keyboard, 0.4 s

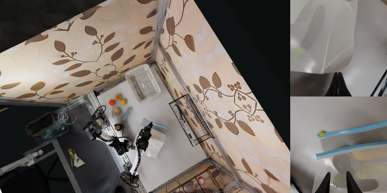R 12 1276 -187, 11 96 27, 86 4 -51, 28. L -125 1351 -350, 68 68 -27, -17 -21 -96, 0. Camera 1404, 0 99 11, 100 0 0

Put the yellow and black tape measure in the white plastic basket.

R> d35 r26 s94 k2 e7 j1 L> a16 r34 w18 i2 j4 z40
